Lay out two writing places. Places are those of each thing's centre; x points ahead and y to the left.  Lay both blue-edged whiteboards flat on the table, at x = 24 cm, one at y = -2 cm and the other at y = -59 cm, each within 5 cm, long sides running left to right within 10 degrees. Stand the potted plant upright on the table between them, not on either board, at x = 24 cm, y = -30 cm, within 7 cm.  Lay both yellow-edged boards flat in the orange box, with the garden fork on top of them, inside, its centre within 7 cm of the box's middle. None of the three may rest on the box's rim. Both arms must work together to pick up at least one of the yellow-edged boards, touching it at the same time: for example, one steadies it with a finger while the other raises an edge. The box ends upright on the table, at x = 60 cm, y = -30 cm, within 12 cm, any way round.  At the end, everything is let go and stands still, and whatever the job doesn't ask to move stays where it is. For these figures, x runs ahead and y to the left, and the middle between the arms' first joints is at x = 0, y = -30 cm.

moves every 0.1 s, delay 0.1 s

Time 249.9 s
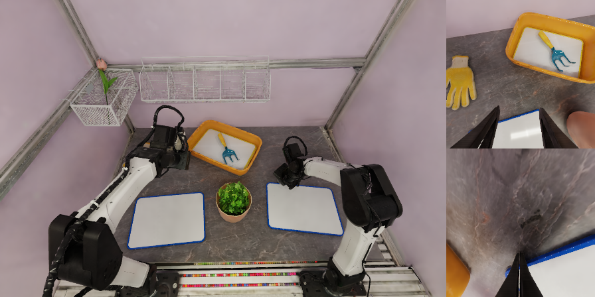C551 R565701362487596526563528427000 L458656363511580559598500481058

R500500500
R502500511
R500500511
R501500511
R501496515
R502493519
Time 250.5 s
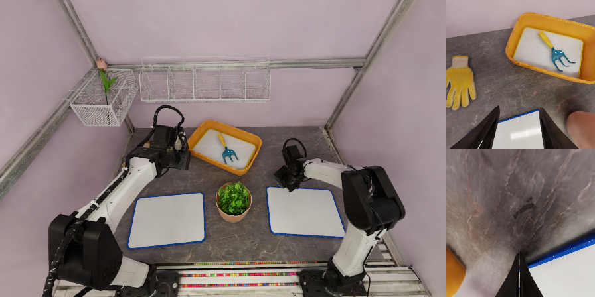C551 R565701359487597523563526427000 L458656363511580559598500481058

R501484523
R502475526504500501500
R502462528506500501500
R501450529508500502500
R501442525508500502530
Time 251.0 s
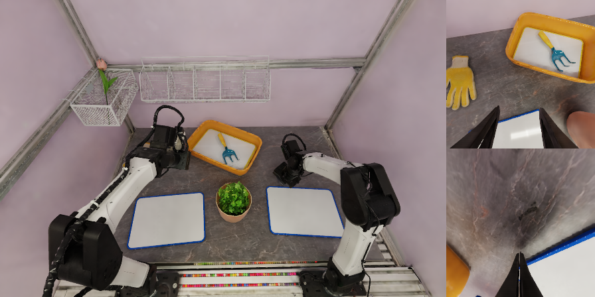C551 R565696361488598518563521426000 L458656363511580559598500481058

R502436520508500502530
R502430515508500502540
R502425510509500502531
R502426506509500502520
R502430501509500502505
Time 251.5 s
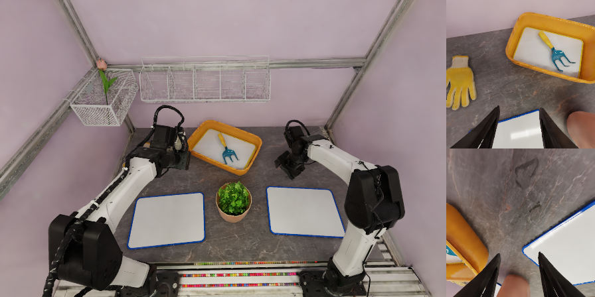C551 R565679363488598518563521426059 L458656363511580559598500481058

R501448503508500502500
R501463506508500502500
R500474510509500502500
R500476514510500502500
R499476516511500502500
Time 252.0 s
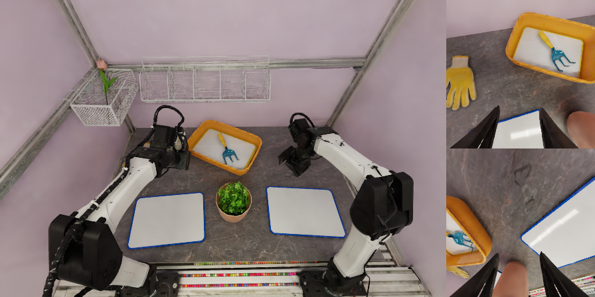C551 R565671359489598515563519425059 L458656363511580559598500481058

R499476517512500502500
R499477517511500502500
R499480515510500502500
R500488511506500501500
R501498505
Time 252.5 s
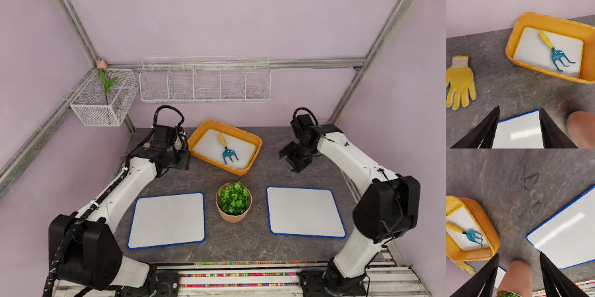C551 R565665363487596525563527427059 L458656363511580559598500481058

R501502502
R501503500
R501503500
R501503500
R500503500
R500503500
R500503500
R500503500
R500503500
R500503500
R500503500
R500503500
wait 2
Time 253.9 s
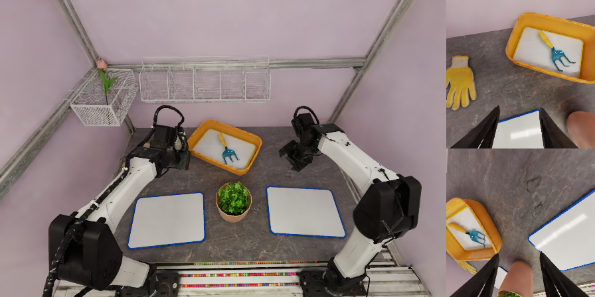C551 R565665364487596525563527427059 L458656363511580559598500481058

hold
hold
hold
hold
hold
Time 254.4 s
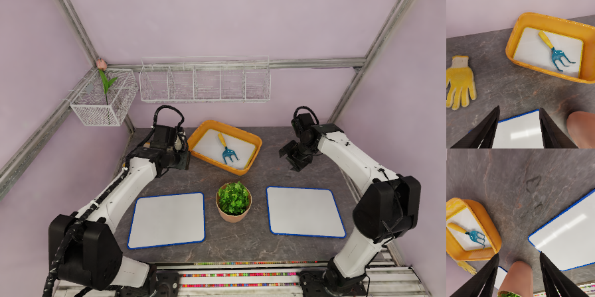C551 R565665364487596525563527427059 L458656363511580559598500481058

hold
hold
hold
hold
hold
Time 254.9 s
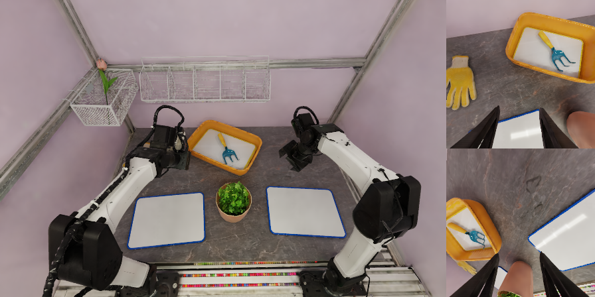C551 R565665364487596525563527427059 L458656363511580559598500481058

done
